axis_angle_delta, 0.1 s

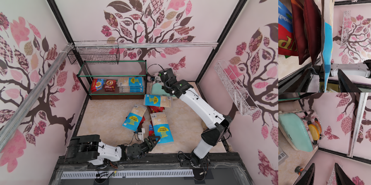R 430 -143 353, 85 -22 -47, 43 -21 88, 40. L 99 -50 141, 48 -87 -15, 4 -15 99, 54. Camera -123 61 883, 64 0 -77, -2 -100 -1

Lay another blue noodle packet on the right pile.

right gripper: 4.0
left position: 0.5 -1.1 0.7; rotation: -0.85 0.21 0.48 2.1; gripper: 5.4
